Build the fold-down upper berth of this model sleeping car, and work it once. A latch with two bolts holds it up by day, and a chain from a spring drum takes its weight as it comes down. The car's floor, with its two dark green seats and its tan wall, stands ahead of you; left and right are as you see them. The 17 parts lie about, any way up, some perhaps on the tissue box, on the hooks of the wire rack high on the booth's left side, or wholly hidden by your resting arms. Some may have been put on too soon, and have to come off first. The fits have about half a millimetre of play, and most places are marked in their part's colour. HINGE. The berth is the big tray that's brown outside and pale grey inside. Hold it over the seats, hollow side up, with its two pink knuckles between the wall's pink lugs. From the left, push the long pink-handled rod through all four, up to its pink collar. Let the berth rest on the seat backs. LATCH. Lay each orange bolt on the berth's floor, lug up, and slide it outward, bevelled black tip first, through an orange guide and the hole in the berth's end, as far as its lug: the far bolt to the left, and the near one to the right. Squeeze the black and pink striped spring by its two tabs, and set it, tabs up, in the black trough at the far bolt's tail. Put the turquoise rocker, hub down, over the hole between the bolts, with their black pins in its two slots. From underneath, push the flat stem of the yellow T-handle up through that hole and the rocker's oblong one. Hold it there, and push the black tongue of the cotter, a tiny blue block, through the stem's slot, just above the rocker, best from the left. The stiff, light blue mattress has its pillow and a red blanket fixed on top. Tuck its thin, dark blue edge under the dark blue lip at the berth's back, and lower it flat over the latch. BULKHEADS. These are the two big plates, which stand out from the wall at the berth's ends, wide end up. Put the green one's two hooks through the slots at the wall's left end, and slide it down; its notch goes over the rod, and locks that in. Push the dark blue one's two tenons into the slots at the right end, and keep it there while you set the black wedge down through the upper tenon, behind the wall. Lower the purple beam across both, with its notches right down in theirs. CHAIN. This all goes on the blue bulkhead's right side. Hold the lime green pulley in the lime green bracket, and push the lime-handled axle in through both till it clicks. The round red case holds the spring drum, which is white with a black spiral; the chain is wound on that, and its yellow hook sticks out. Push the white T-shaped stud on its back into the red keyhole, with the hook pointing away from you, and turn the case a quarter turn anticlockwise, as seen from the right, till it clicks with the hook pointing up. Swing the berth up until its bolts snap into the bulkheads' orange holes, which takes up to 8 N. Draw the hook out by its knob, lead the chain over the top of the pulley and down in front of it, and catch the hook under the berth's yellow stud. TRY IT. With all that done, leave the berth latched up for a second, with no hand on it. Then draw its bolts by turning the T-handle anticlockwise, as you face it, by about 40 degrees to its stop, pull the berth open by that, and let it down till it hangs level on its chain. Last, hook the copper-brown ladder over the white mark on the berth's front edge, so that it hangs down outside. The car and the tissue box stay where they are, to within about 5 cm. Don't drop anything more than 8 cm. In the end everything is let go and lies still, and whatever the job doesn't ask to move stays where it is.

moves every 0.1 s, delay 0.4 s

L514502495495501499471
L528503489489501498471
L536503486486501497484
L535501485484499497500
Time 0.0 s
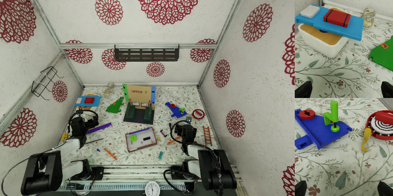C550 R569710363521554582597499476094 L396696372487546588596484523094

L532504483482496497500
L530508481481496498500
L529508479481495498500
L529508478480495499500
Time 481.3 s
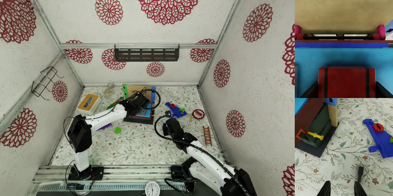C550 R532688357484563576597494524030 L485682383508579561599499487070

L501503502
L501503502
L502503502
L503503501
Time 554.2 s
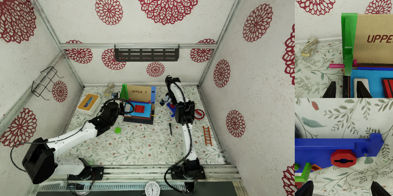C550 R555706414524597508454504589076 L455662383510534593599500489028

R499491505504500501500
R499491505503500501500
R500491504
R500491503
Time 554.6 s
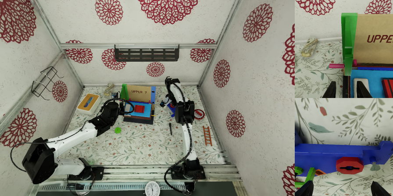C550 R555708412525597504454508588076 L455662383510534593599500489028

R500495500
R500497499
R500498498
R500499498
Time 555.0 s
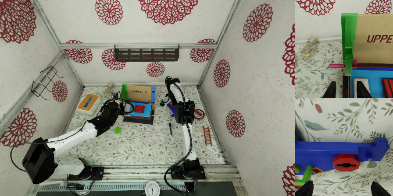C550 R555707414525597507453506588076 L455662383510534593599500489028

hold
hold
hold
hold
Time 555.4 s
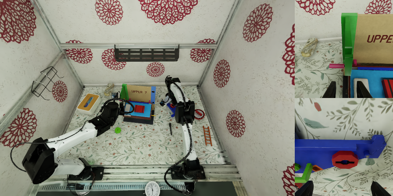C550 R555706414525597508453505588076 L455662383510534593599500489028

hold
R499508501
R499514501500500501500
R499519501
R498520503
R497515505502499502500
R497513506502499502500
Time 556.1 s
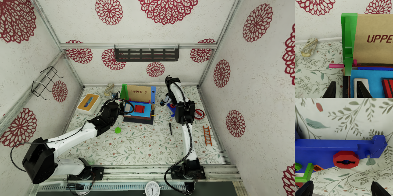C550 R555706414525597507453505588076 L455662383510534593599500489028

R498513505
R498513505
R498514503
R498515502
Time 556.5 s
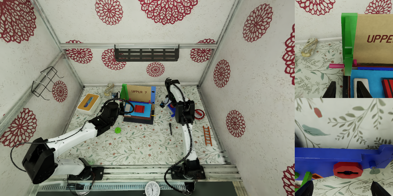C550 R555711413525597506453507588076 L455662383510534593599500489028

R498511503
R498508503
R498506503
R498506502
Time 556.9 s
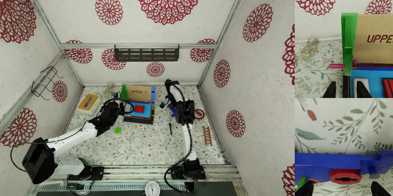C550 R555713413524597507453506588076 L455662383510534593599500489028

R499506501
R499506501
R499506501
R499504501
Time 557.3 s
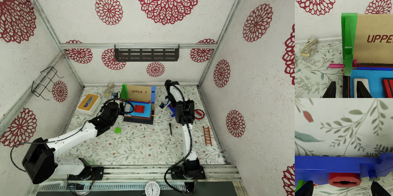C550 R555714414524597507453505588076 L455662383510534593599500489028

R499503500
R500503499
R500503499
R501502499
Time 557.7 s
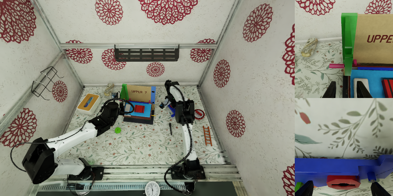C550 R555714414523597508452504588076 L455662383510534593599500489028

hold
hold
R500501500500500500460
R500501500500500500460
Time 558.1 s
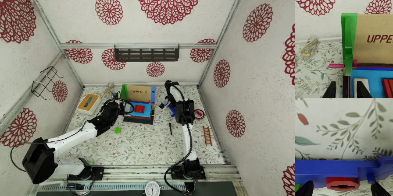C550 R554715414523597508452504588076 L455662383510534593599500489028

R500501500500500500460
R500501500500500500460
R500501500500500500460
R500501500500500500460
hold
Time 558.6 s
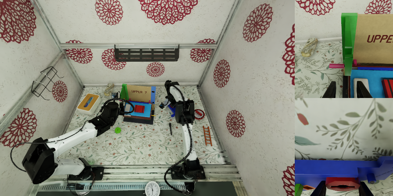C550 R554715414523597508452504588042 L455662383510534593599500489028

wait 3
R500490499
R500479499
R500468499
R501458499
R502469497
R503487492496500498490
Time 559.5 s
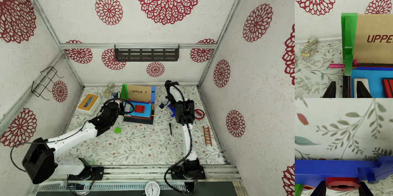C550 R554715414523597508452504588042 L455662383510534593599500489028

R503503488493500498490
R503506490494500498490
R503506493495500498490
R503505495496500498490
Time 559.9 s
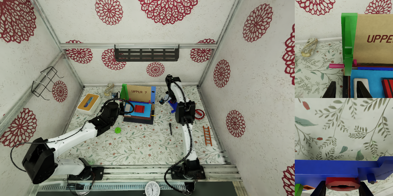C550 R553703417521597514452498588042 L455662383510534593599500489028

R503504497497500498490
R502501499
R502498500
R502497500
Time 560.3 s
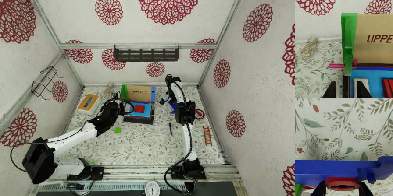C550 R554703415521597510452502588042 L455662383510534593599500489028

R502497501
R501498501
R501498501
R501498501
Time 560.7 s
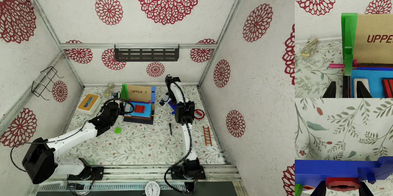C550 R554705414522597507452504588042 L455662383510534593599500489028

R500498501
hold
hold
hold
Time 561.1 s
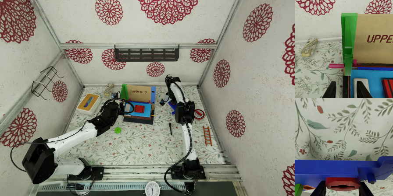C550 R554704414523597507452505588042 L455662383510534593599500489028

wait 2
R505500490500509500490
R509501480500517501490
R511500471500524501490
R511491472504528501490
R509484476508530500490 L504504494493498497506
R507485477508531500490 L509508487485496494506
R505489475507532500490 L512510481479494492500
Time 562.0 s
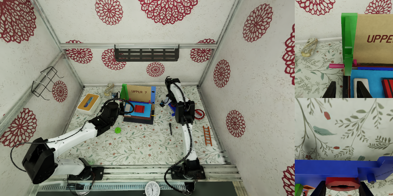C550 R555708409524597501458510590042 L455662383510534593599500489028

R503493473506532500490 L512511478476492491500
R501495471505533501490 L508521475472491492500
R498494471505533501490 L507529472470491493500
R494493471505533502490 L506530469469491494500
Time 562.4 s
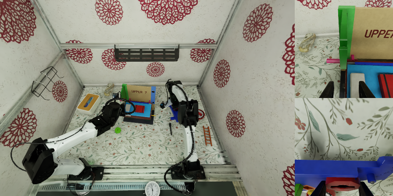C550 R558707400525597496482509598042 L457663380511540591599496489033

R491494470505533502490 L507528467469491493500
R488495469504532502490 L508526466469491493500
R486496468504532503490 L508525465469491493500
R482497468504532503490 L508524464469491493500
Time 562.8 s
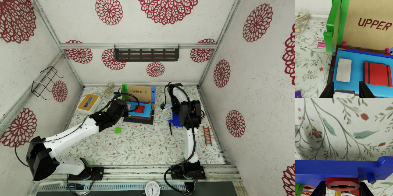C550 R559707390526596490511508599042 L462664374512558581599484497033

R480497467503532504490 L508523463470491493500
R479497468503533504490 L508522464470492493500
R478498467503533504490 L509521464470492493500
R477498466503533504490 L511520466470492493500
